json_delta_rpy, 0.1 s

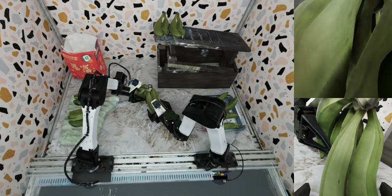R 302 -16 56, 86 45 -24, 50 -83 26, 92. L 382 43 48, -16 -96 -22, -99 15 6, 60. Camera -179 46 851, 56 -2 -83, -3 -100 0

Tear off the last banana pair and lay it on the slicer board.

{"right": {"position": {"x": 1.9, "y": 0.8, "z": -0.4}, "rotation": {"roll": 0.2, "pitch": 0.0, "yaw": -0.1}, "grip": 0.91}, "left": {"grip": 0.58}}
